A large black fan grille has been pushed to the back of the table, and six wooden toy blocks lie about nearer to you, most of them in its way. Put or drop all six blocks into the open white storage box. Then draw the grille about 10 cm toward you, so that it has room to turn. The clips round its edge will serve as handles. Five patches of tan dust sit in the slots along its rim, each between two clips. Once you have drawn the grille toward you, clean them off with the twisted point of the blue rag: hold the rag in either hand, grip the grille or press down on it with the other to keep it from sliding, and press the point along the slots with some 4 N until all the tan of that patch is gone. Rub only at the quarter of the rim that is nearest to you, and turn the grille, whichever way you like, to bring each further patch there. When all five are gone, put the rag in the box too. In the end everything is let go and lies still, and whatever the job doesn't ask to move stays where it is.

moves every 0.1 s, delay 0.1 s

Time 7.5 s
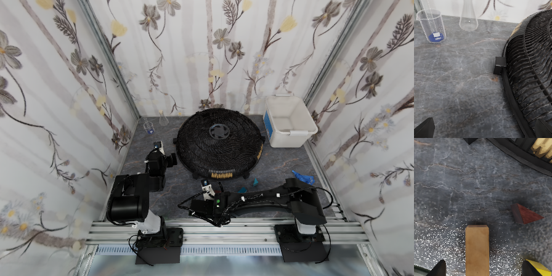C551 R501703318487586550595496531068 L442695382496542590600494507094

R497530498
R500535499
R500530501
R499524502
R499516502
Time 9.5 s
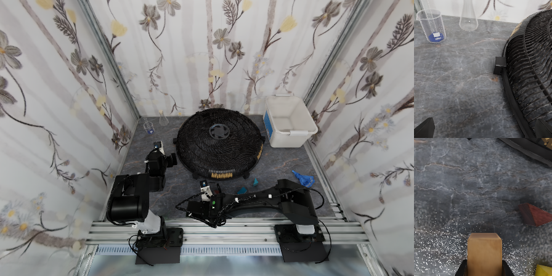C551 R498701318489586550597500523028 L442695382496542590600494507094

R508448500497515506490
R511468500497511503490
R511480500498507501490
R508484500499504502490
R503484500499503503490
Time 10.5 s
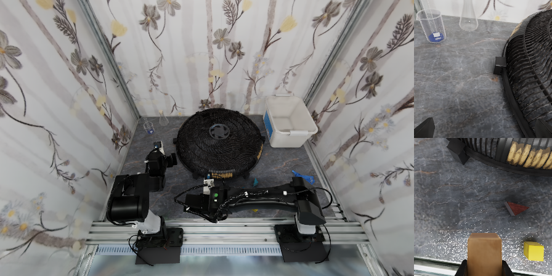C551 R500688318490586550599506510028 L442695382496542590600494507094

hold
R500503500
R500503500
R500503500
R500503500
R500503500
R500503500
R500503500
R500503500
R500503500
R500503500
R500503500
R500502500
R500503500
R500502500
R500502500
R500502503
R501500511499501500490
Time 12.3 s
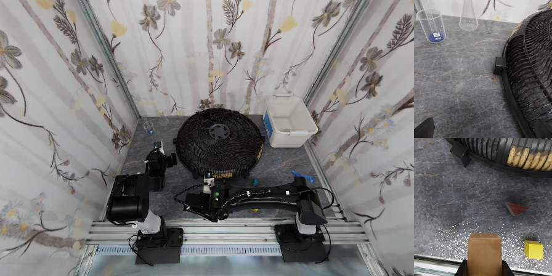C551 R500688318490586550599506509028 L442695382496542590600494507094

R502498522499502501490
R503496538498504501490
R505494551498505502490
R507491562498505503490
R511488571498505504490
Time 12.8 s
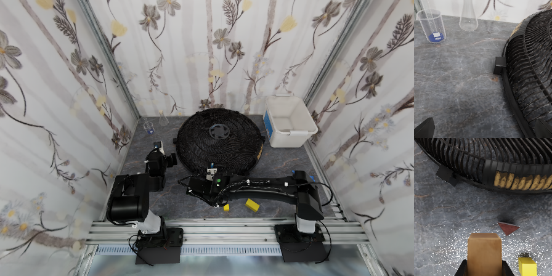C551 R504688331494587549600506501028 L442695382496542590600494507094

R517486579498504505490
R524484585499504506490
R533483589500503506490
R543480592502503506490
R552478592504503506490
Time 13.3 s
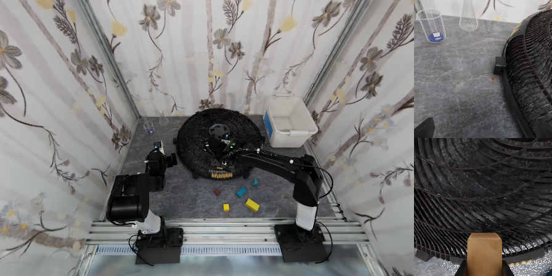C551 R521683369498588547598512483028 L442695382496542590600494507094

R562476590506502506490
R571474586508502505490
R579472580510501504490
R585470573512501503490
R588469565513500502490
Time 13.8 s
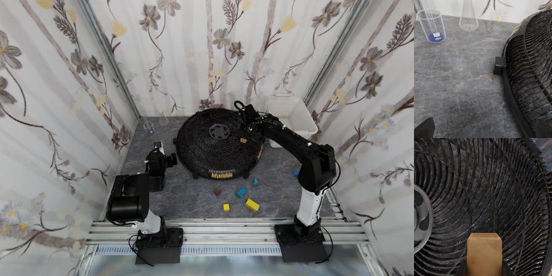C551 R559676402502585553594517469028 L442695382496542590600494507094

R589467556513500501490
R588465547514499499490
R583466538514498498490
R576470529513498497490
R565472522512498496490
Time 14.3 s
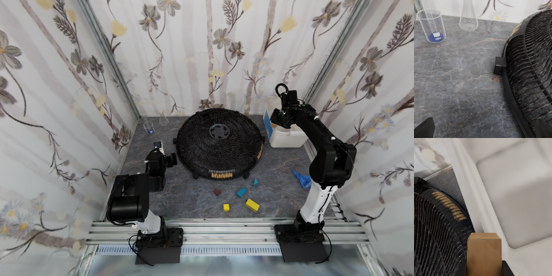C551 R601668417510579560590518461028 L442695382496542590600494507094

R553473518512497496490
R538476515511496496490
R522479513509495497490
R506481512508495498490
R498483511508495499490
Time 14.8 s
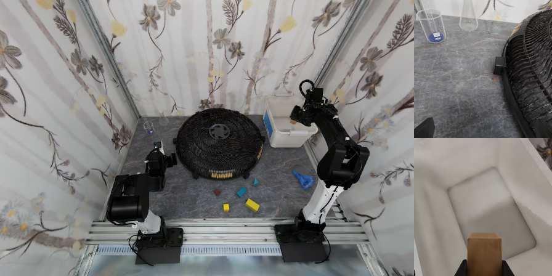C551 R620664418515576564590516459028 L442695382496542590600494507094

R496486510507496500490
R496487509507496500490
R496488509506497500490
R496488508506497500490
R497489507505497500490
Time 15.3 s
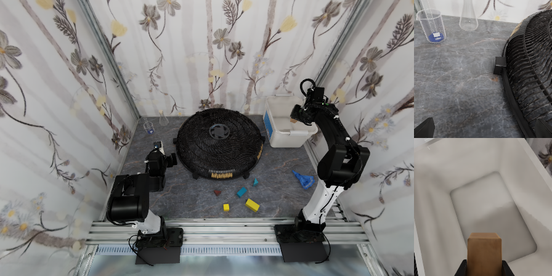C551 R619662419514574566591517462028 L442695382496542590600494507094

R498491505504498500490
R499493503
R500494501
R500496500
R500496499
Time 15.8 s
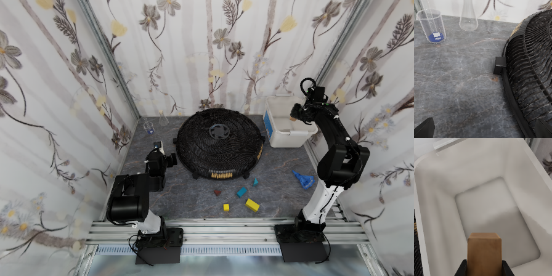C551 R619661421513572568592518464028 L442695382496542590600494507094

R500496499
R500497499
R500497499
R500498499
R500497499
R500497499
R500498499
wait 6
R500499499500500500540
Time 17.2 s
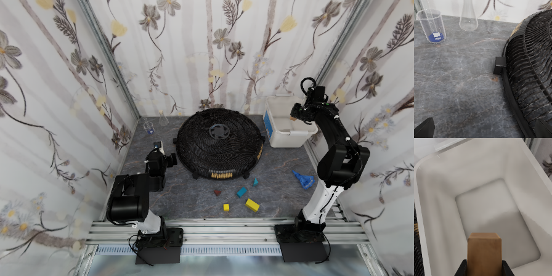C551 R619660421513571569592518464028 L442695382496542590600494507094

R500500499500500500540
R500500499500500500533
hold
R500503500
R500504500
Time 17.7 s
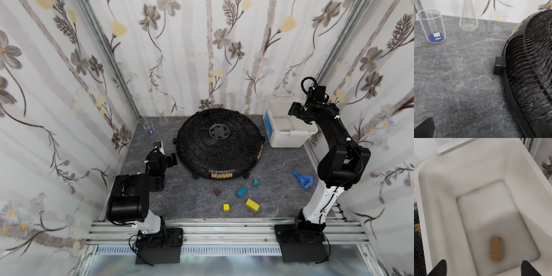C551 R619659421513571570592518465067 L442695382496542590600494507094

R500504500
R500504500
R500504500
R500504500
R500504500
R500503500
R500503500
hold
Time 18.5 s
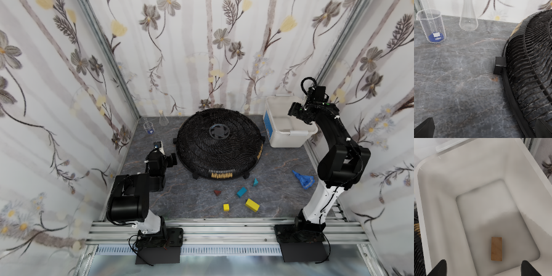C551 R619660421513571569592518464067 L442695382496542590600494507094

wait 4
R494502498499499500500
R479505492497495500500
R456509482494489499500
R430513468492482498500
R412514450490476496500
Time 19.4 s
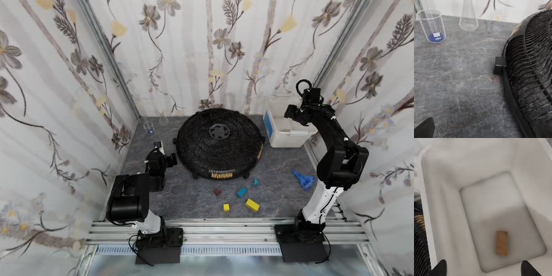C551 R611664419509574567594517469067 L442695382496542590600494507094

R404517432487471495500
R405522416486468493500
R412529401484465491500
R423536388483463489500
R439538380483462487500
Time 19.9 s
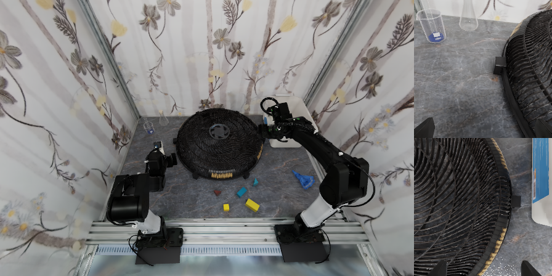C551 R565674386485585551599509514067 L442695382496542590600494507094

R457539377484462486500
R476539379485463485500
R493538387487464484500
R508537399489467484500
R518533414490470485500
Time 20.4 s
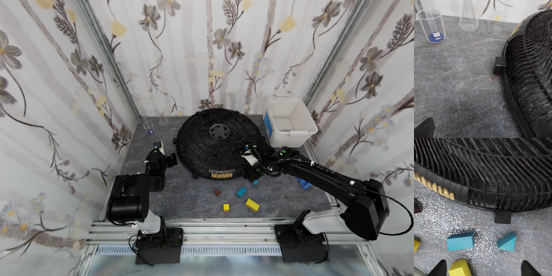C551 R549689339478594525579502561067 L442695382496542590600494507094

R523529431492475486500
R523522449494480488500
R519515466495487490500
R515508482497493492500
R511504491498496494500
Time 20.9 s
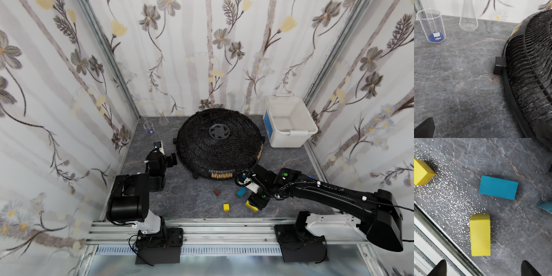C551 R552696320483597514562499578067 L442695382496542590600494507094

R510504494498498495500
R510503494498498495500
R510503494498498495500
R509503495498498495500
R508502496499498496500
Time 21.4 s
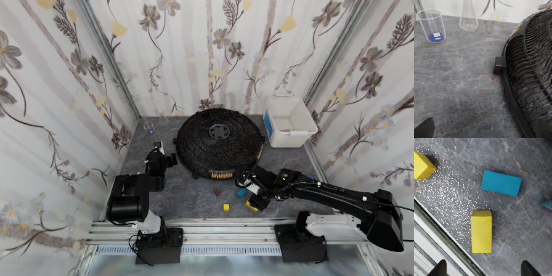C551 R553696319484598514561499579067 L442695382496542590600494507094

R506502497499499497500
R503501498
R502501499
hold
hold
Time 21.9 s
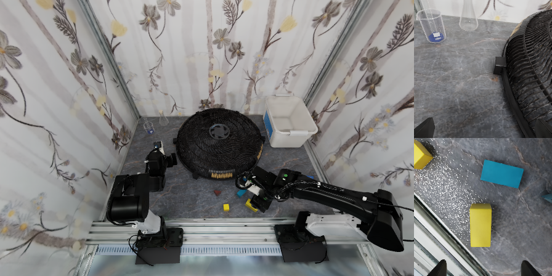C551 R555697318487598512560498580067 L442695382496542590600494507094

hold
R498509500
R497518500
R496530501
R493536503
R490534506
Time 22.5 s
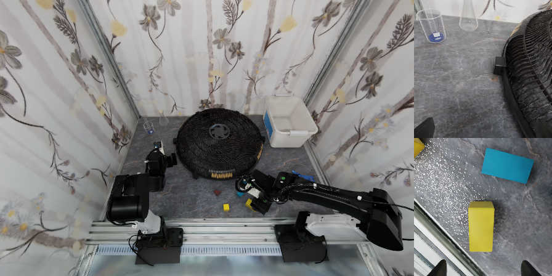C551 R557705317490599510560498580067 L442695382496542590600494507094

R488529507502501503500
R486520508503501505500
R487515508503501504500
R489510507502502504500
R491507506501502503500
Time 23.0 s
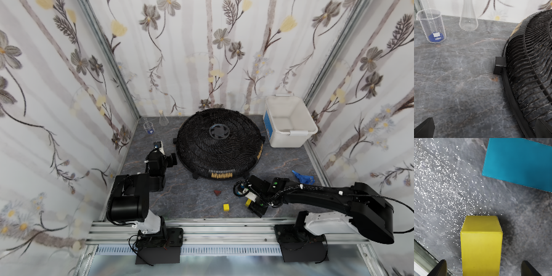C551 R555714318489599511559498580067 L442695382496542590600494507094

R494505504501501502460
R495503503500501502460
R496502502500501501460
R497502502500502501470
R497502502500502501471
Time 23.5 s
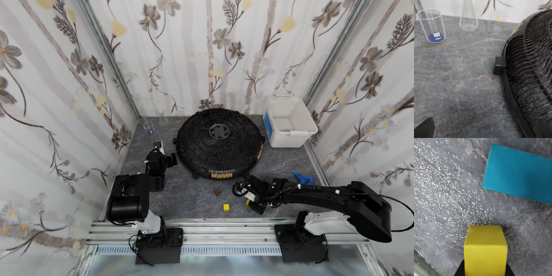C551 R554715318487598512559498580029 L442695382496542590600494507094

R497502502500501501471
R497502501
R497491501
R497480502
R497459502502506503490
R496439503505511506490
R496426503507516508490
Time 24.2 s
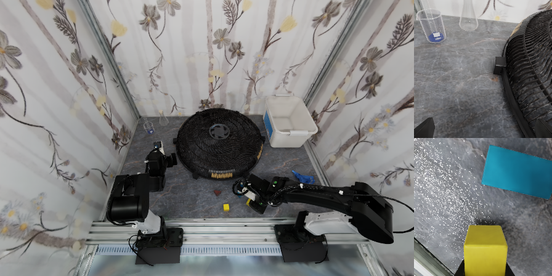C551 R553707319486598514562498579029 L442695382496542590600494507094

R501426501507519507490
R506430499506521505490
R509433499505522504490
R510444499504519504490
R510455501504517503490
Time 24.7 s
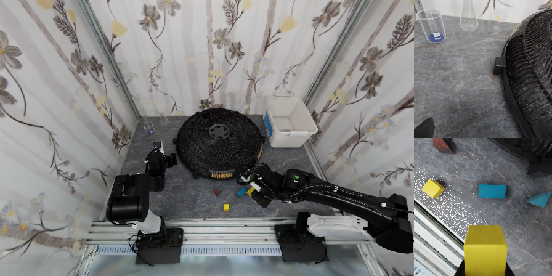C551 R551682319479594526575498567029 L442695382496542590600494507094

R510474500502512501490
R507485501502508500490
R505490502502505501490
R502490502502503501490
R500490502502503502490
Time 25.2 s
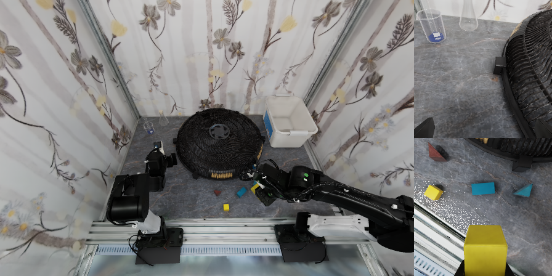C551 R554676319483594530581496558029 L442695382496542590600494507094

R499489503502502503490
R498491503502502503490
R499493502
R500496501
R500498501
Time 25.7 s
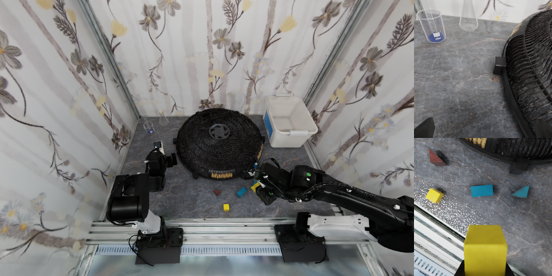C551 R553673319482593532582497557029 L442695382496542590600494507094

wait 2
R498499503
R495497511501502501490
R491494523501505502490
R486492540502508503490
R483490556503509505490
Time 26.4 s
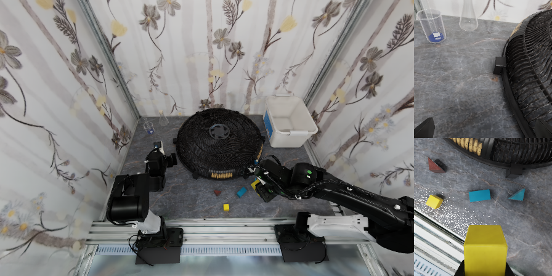C551 R553671325483592534586497551029 L442695382496542590600494507094

R483489571505510507490
R488487584507510508490
R497487597509510507490
R509487607511511507490
R525489614513511506490
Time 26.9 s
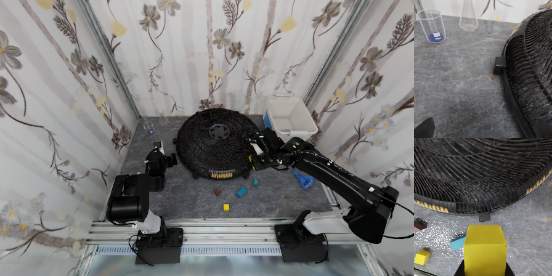C551 R555666359488589545596500528029 L442695382496542590600494507094

R542491616514511504490
R557492613515510502490
R570494607516510500490
R579496596516509499490
R584498583515507498490
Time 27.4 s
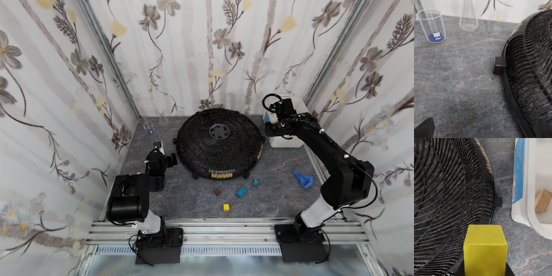C551 R586664401502581559600497501029 L442695382496542590600494507094

R581498569514506497490
R572499555512504496490
R555499542510501496490
R534499530508498497490
R512499521506496499490
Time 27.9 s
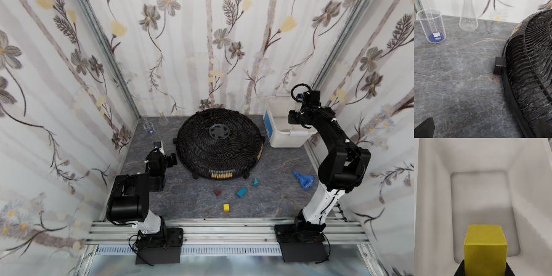C551 R617665417515574566599493486029 L442695382496542590600494507094

R499499515505494500490
R496500513504495500490
R497501511503495500490
R497502511503496500490
R497502510503496501490
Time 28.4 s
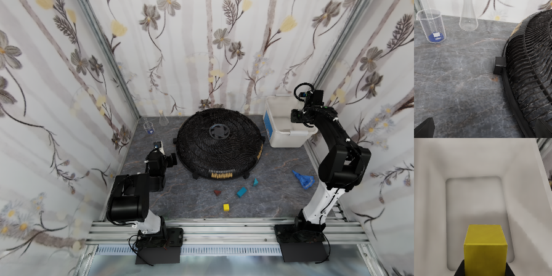C551 R619664419515572567599492487029 L442695382496542590600494507094

R498503509502497501490
R499502506
R499501503
hold
hold
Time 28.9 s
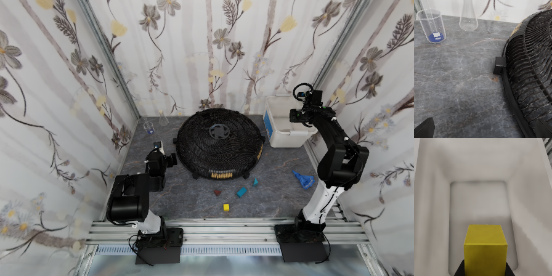C551 R618665421511571569599493491029 L442695382496542590600494507094

hold
hold
R500499499500500500530
R500499499500500500530
R500499499500500500526
hold
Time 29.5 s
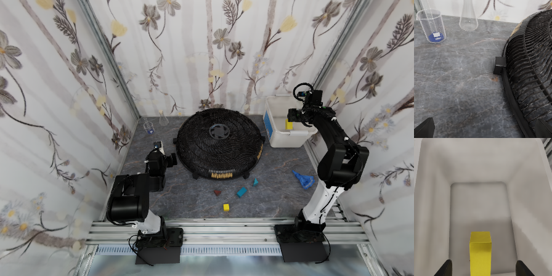C551 R618665422511571570599493491058 L442695382496542590600494507094

hold
hold
hold
hold
hold
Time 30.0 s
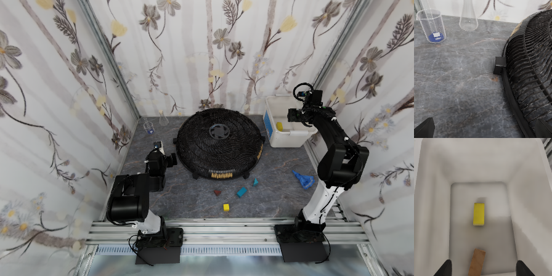C551 R618665422511571570599493491058 L442695382496542590600494507094

hold
R494501498499499500500
R478504496497495499500
R454509492494488498500
R424514484491480497500
R399519473488473496500
R385524458485468495500
R380527441483464493500
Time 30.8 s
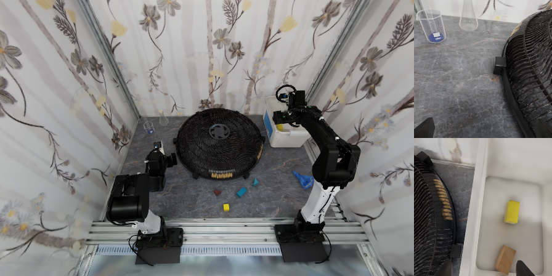C551 R587668419496576565598491518058 L442695382496542590600494507094

R381530422481461491500
R387531405480459489500
R431522427485472491500
R441520419486471490500
R446519409486468488500
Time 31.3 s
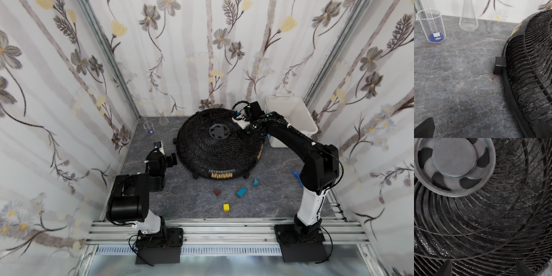C551 R540676393475587542576491565058 L442695382496542590600494507094

R442521388485462485500
R442520376485458484500
R462519380486461484500
R484516396488467484500
R497513413490473485500
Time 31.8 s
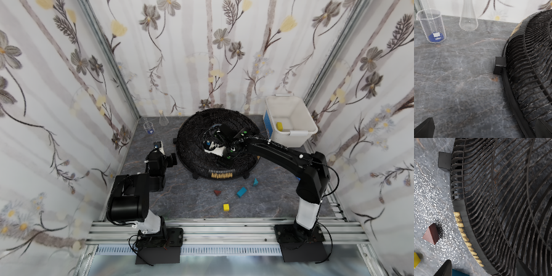C551 R512682351474595515531493595058 L442695382496542590600494507094

R506510433492480487500
R512508454494487490500
R514507472495493492500
R515505485496497494500
R514504490497498495500
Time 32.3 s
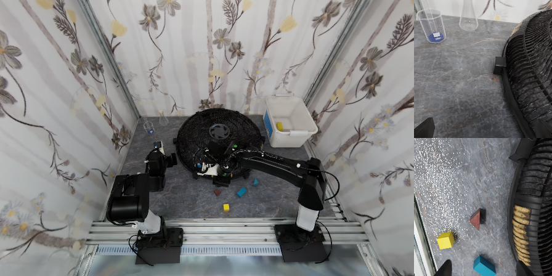C551 R510683336479598507514496599058 L442695382496542590600494507094

R513504491497499495500
R513504491497499496500
R512504491497499496500
R511503492497499496500
R507501495498499498500
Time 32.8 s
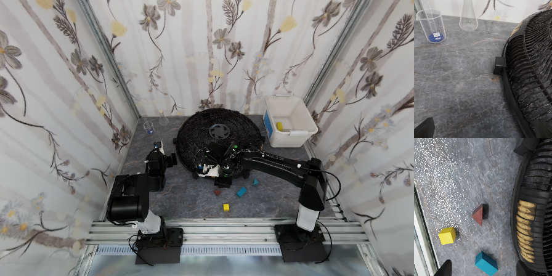C551 R512684335482598505513498599058 L442695382496542590600494507094

R503501497
R501501498
hold
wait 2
R499508499501501500500
R498516499
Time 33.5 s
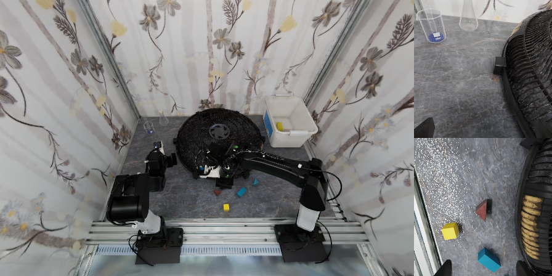C551 R513685334483598503512499599058 L442695382496542590600494507094

R496526499501502500500
R492530501
R490535503502503502500
R488540504502503502500
R488545505502503502500
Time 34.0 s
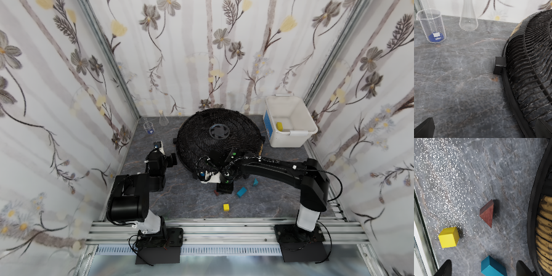C551 R514696332484599502512500599058 L442695382496542590600494507094

R487550506502503502500
R488540506501503501500
R488534506
R488528506
R491527504
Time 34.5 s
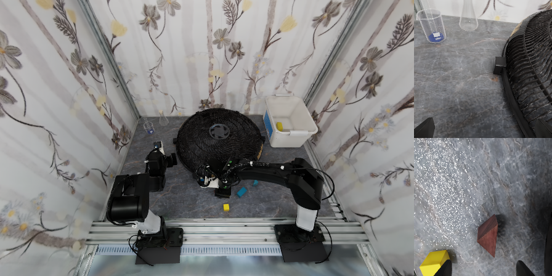C551 R512708332482598504512499599058 L442695382496542590600494507094

R494529502
R495526502
R495522502
R496518502
R497516502
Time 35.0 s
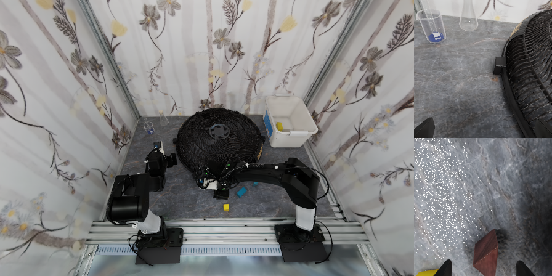C551 R511713333481598504512498599058 L442695382496542590600494507094

R499514501500502498460
R500514500500502498460
R500514500499502497460
R500513500499502497480
R500513500499502497482
